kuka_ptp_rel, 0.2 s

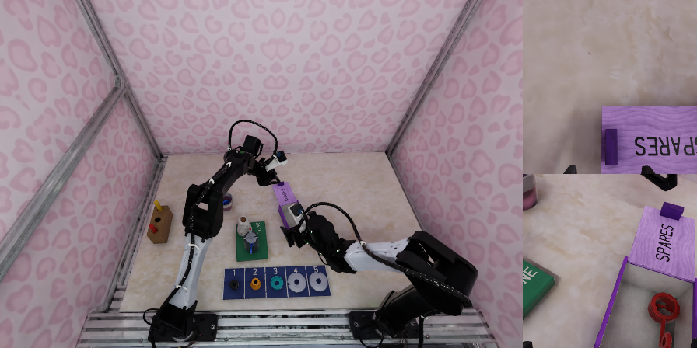R joints 43 90 29 31 11 -1, 314 -51 94, 75 45 -48, 56 -82 10, 91. L joints -21 141 126 -44 35 44, 513 2 105, 18 -68 -71, -97 -26 0, 39. Camera -115 61 884, 64 0 -77, -1 -100 -1

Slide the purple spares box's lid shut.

R: PTP_REL {A1 0.26, A2 0.74, A3 2.16, A4 -4.37, A5 4.13, A6 5.74}
R: GRIP(91.9)
L: GRIP(39.8)
